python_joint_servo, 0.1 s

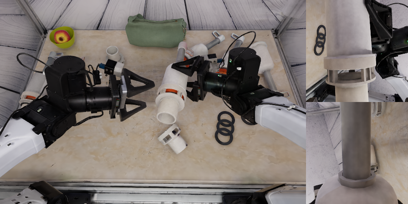R joints 19 86 48 14 -44 81, 352 -64 204, 40 87 -29, -26 -20 -95, 70. L joints -28 69 46 1 45 -77, 253 32 259, 23 -93 -27, 11 -25 96, 85. Camera 5 1 695, 47 2 -88, 1 -100 -1
right.servo_j([0.331, 1.503, 0.834, 0.236, -0.774, 1.411])
right.gripper.move(0.070)
left.servo_j([-0.494, 1.206, 0.806, 0.010, 0.794, -1.338])
left.gripper.move(0.085)

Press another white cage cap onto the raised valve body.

right.servo_j([0.369, 1.507, 0.834, 0.284, -0.807, 1.378])
right.gripper.move(0.054)
left.servo_j([-0.349, 1.310, 0.709, 0.238, 1.176, -1.366])
left.gripper.move(0.086)
